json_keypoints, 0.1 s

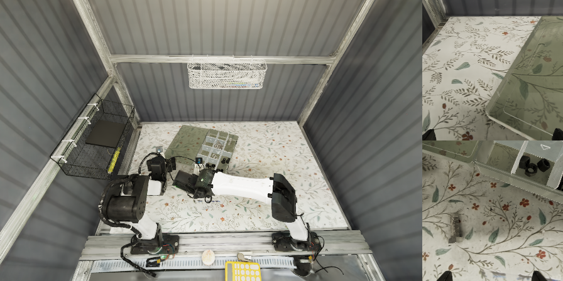R 231 121 132, 56 9 -83, 5 -100 -8, 63. L 399 326 81, 89 19 -42, 16 -98 -9, 94. Camera -129 71 877, 63 -1 -77, -2 -100 0
{"right": {"points": [164.2, 110.0, 231.4, 228.9, 162.5, 135.6, 232.8, 79.9, 128.9]}, "left": {"points": [291.9, 304.1, 130.5, 408.1, 270.4, 75.6, 389.5, 382.4, 85.8]}}

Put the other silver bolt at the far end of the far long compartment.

{"right": {"points": [136.5, 137.1, 214.7, 207.8, 190.5, 124.0, 213.4, 107.0, 118.1]}, "left": {"points": [291.9, 304.3, 130.5, 408.2, 270.7, 75.7, 389.4, 382.7, 85.9]}}
